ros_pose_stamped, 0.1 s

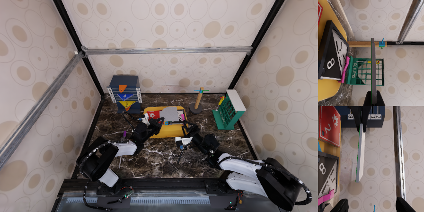R 287 -95 203, 84 54 0, 0 1 100, 55. L 341 34 184, 74 -67 -7, 5 -5 100, 5. Camera -123 54 879, 64 0 -77, -1 -100 -1
right_pose: {position: {x: 0.2871, y: -0.0950, z: 0.2028}, orientation: {x: 0.338, y: 0.621, z: 0.619, w: 0.342}}
right_gripper: {position: 0.0551}
left_pose: {position: {x: 0.3414, y: 0.0342, z: 0.1843}, orientation: {x: 0.671, y: 0.291, z: 0.277, w: 0.623}}
left_gripper: {position: 0.0048}

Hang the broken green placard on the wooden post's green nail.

right_pose: {position: {x: 0.2871, y: -0.0950, z: 0.2029}, orientation: {x: 0.337, y: 0.621, z: 0.619, w: 0.343}}
right_gripper: {position: 0.0560}
left_pose: {position: {x: 0.3368, y: 0.0276, z: 0.2003}, orientation: {x: 0.654, y: 0.272, z: 0.270, w: 0.653}}
left_gripper: {position: 0.0000}
